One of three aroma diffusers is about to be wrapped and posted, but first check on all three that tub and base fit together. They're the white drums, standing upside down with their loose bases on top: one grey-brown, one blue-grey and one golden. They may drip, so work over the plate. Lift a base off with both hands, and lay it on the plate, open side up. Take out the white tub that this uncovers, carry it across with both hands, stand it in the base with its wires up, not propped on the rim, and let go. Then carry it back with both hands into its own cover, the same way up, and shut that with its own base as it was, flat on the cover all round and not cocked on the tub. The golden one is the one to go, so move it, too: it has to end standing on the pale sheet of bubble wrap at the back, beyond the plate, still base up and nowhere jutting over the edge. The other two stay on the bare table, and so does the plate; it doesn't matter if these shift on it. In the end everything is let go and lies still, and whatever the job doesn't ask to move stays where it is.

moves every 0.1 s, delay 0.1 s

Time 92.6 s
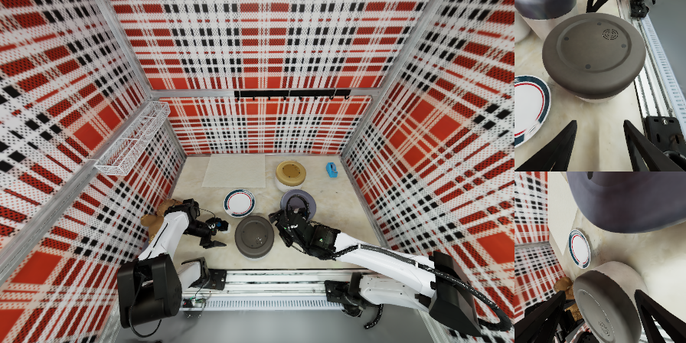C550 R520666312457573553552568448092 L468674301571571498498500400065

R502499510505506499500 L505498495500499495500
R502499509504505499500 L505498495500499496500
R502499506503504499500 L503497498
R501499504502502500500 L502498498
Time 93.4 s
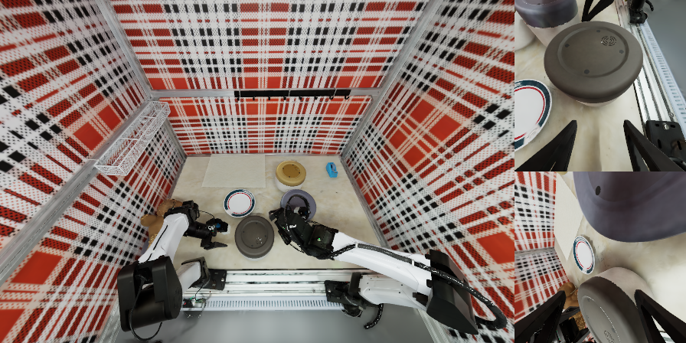C550 R520666315461571559550570449092 L469674300574568500498502400065

hold
hold
hold
hold
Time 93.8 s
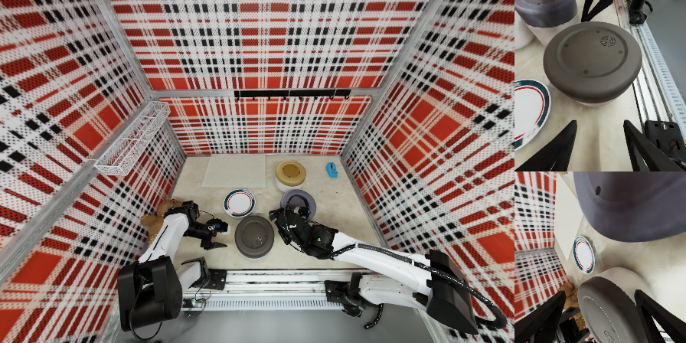C550 R520666315461571559550570449092 L469674300574567499498501400065

R498503501 L501501501
R496505503 L503501502499499500500
R493509507 L506501504
R491512510 L508501507500497500500
R489513513 L511500509
R488512514 L512500510502497500500
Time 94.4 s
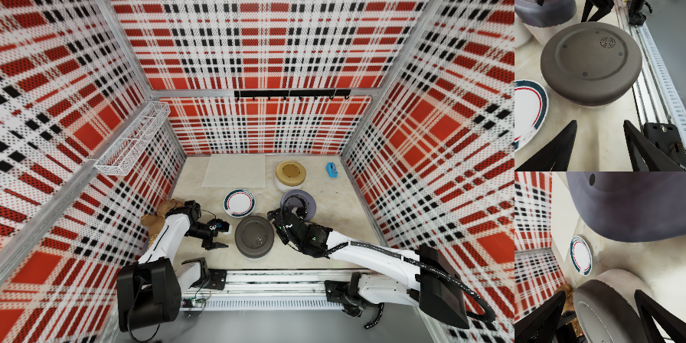C550 R518670317462572558551569448092 L471674299574568498499499400065

R488509514 L512500511
R487507512 L512500511
R488502507 L510500511502498500500
R490499504 L508500509
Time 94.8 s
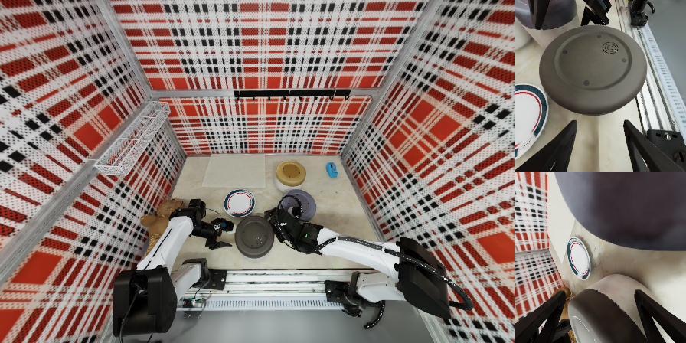C550 R516674320462572558551569448092 L474674300573568499499499400065

R493498502 L505500509
R495498502 L503499508
R497500502 L502499507
R498500501 L501499506
